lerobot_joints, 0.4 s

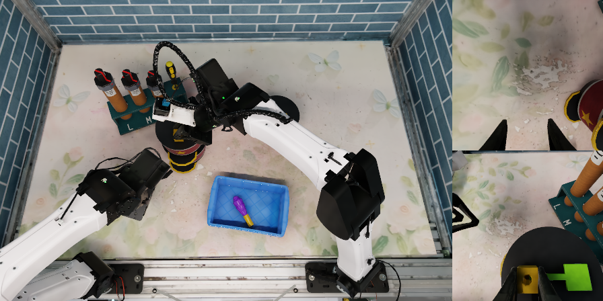R joints 42 119 105 -42 -32 -38, 330 110 169, 0 72 -69, 100 0 0, 22. L joints -38 71 47 -57 -16 -109, 199 208 89, 29 13 -95, 91 -33 23, 45. Camera 10 -12 845, 37 1 -93, 0 -100 -1
{"right_j1.pos": 42.0, "right_j2.pos": 119.0, "right_j3.pos": 105.3, "right_j4.pos": -41.6, "right_j5.pos": -31.9, "right_j6.pos": -38.4, "right_grip.pos": 23, "left_j1.pos": -37.9, "left_j2.pos": 70.8, "left_j3.pos": 47.0, "left_j4.pos": -57.2, "left_j5.pos": -16.4, "left_j6.pos": -108.6, "left_grip.pos": 47}

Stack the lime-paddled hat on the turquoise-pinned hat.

{"right_j1.pos": 42.1, "right_j2.pos": 118.7, "right_j3.pos": 105.0, "right_j4.pos": -42.0, "right_j5.pos": -31.7, "right_j6.pos": -38.2, "right_grip.pos": 12, "left_j1.pos": -37.9, "left_j2.pos": 70.8, "left_j3.pos": 47.0, "left_j4.pos": -57.2, "left_j5.pos": -16.4, "left_j6.pos": -108.6, "left_grip.pos": 47}
